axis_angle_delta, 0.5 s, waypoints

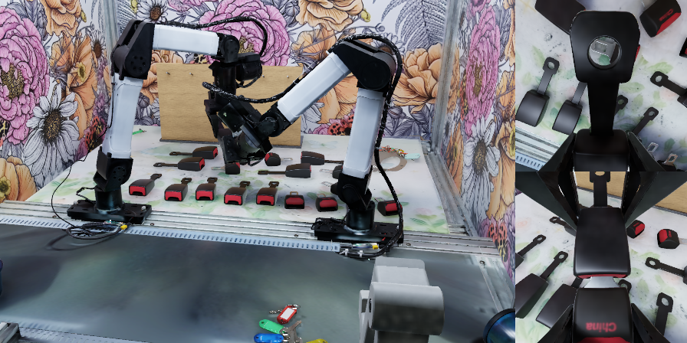R 173 19 121, 74 42 -53, 49 -87 -1, 51. L 257 67 154, 11 6 -99, 51 -86 0, 47. Camera -1079 -254 595, 91 16 -38, 17 -99 0

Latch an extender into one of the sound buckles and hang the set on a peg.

right position: 0.6 0.9 2.0; rotation: 0.90 -0.35 -0.25 6.4; gripper: 6.8
left position: 0.9 0.3 0.2; rotation: 0.11 -0.98 0.19 1.4; gripper: 0.2
